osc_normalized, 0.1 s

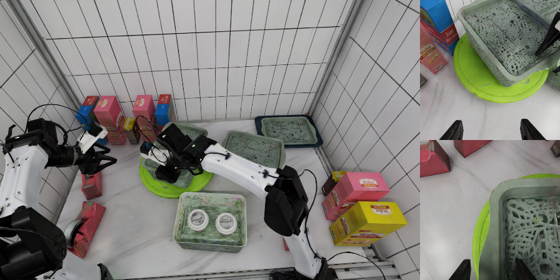R 330 139 182, 24 58 -78, 93 -37 1, 43. L 358 303 250, 44 -64 -63, -82 -57 2, 55. Camera -94 -15 818, 66 -2 -75, -6 -100 -2

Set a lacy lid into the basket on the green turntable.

[-0.002, -0.001, 0.014, 0.000, 0.000, 0.000, 0.05, 0.000, 0.000, 0.000, 0.000, 0.000, 0.000, -0.19]
